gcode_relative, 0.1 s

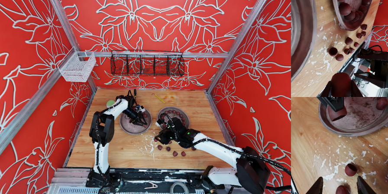R 235 -28 108, 27 64 -72, 72 -63 -29, 48. L 312 70 120, -32 -73 -61, -7 -62 78, 28. Camera -92 60 861, 66 0 -75, 1 -100 1

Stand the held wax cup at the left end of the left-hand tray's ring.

T1 G91 G1 X1.5 Y1.4 Z-0.7 A-1.5 B1.5 C-1.4 S47.5
T2 G91 G1 X9.7 Y10.1 Z-1.5 A1.9 B-1.1 C-0.2 S23.5
